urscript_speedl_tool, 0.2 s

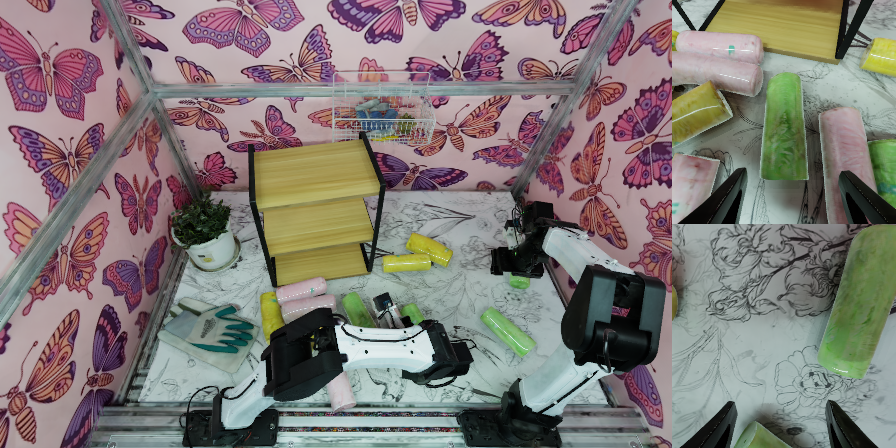R 451 774 481, 3 97 23, 100 -1 -10, 65. L 93 766 319, -32 65 69, 91 2 41, 66. Camera 867, -1 77 64, 100 1 0

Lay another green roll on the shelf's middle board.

speedl(in_tool([-0.022, -0.114, -0.009, 0.09, 0.09, -0.44]), a=5) # right
rq_move(70) # right
speedl(in_tool([0.000, 0.000, 0.000, 0.00, 0.00, 0.00]), a=5) # left
rq_move(65) # left
